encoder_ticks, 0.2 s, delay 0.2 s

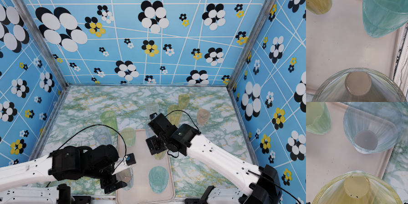R joints 50 72 64 -53 10 18, 224 -91 192, 44 24 -87, 48 -88 -1, 84. L joints -71 61 55 -54 0 1, 84 55 183, 15 -48 -87, -95 -31 0, 84. Camera -132 -79 889, 64 2 -77, 2 -100 -1
2613,2872,2776,1448,2163,2254,84,1240,2738,2670,1439,2052,2054,84

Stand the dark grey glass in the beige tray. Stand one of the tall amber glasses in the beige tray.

2679,2895,2699,1528,2193,2315,79,1201,2790,2607,1547,2041,2043,80
